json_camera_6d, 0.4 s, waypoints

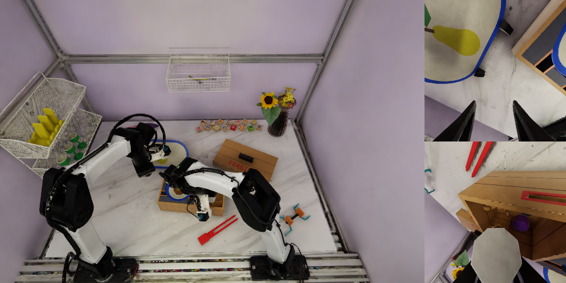R 3 190 843, 46 26 85, -89 14 44, 31. L -276 113 881, -7 50 86, 47 78 -42, 55. Camera 881, 0 -63 -77
{"right": {"position": [0.003, 0.190, 0.843], "rotation": [0.001, 0.955, -0.298, -0.889, 0.137, 0.436], "gripper": 0.031}, "left": {"position": [-0.276, 0.113, 0.881], "rotation": [0.880, -0.374, 0.293, 0.470, 0.779, -0.416], "gripper": 0.055}}

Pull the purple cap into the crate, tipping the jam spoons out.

{"right": {"position": [0.018, 0.194, 0.838], "rotation": [0.049, 0.944, -0.326, -0.854, 0.209, 0.477], "gripper": 0.020}, "left": {"position": [-0.276, 0.113, 0.881], "rotation": [0.880, -0.374, 0.293, 0.470, 0.779, -0.416], "gripper": 0.057}}
